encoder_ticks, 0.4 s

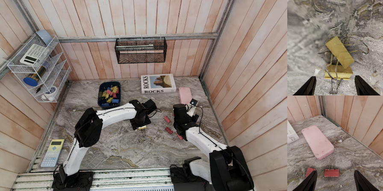R joints 12 66 27 0 46 28, 309 -358 134, 68 -57 -46, -64 -77 1, 62. L joints -54 129 104 -58 -8 -73, 289 -55 41, 18 -1 -98, 33 -94 7, 63. Camera -142 -72 857, 64 -1 -77, -4 -100 -2
2188,2798,2356,2053,2566,2368,62,1434,3513,3230,1383,1957,1213,63

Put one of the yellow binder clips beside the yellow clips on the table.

2188,2798,2356,2053,2566,2368,62,1519,3468,3309,1267,1929,1359,33
